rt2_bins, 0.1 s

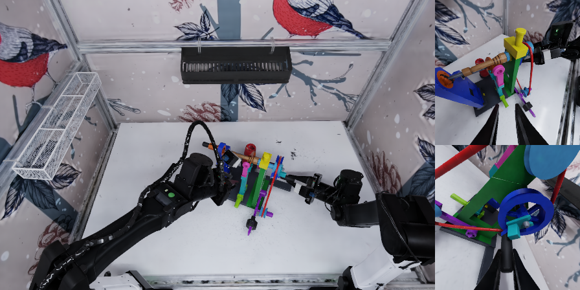R 350 -191 126, 57 80 -18, 63 -29 72, 18. L 281 26 231, 52 -68 -52, -79 -61 0, 25. Camera -126 71 876, 65 0 -76, -1 -100 0

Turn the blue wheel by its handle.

0 126 129 129 128 128 128 209 128 128 128 128 128 128 188
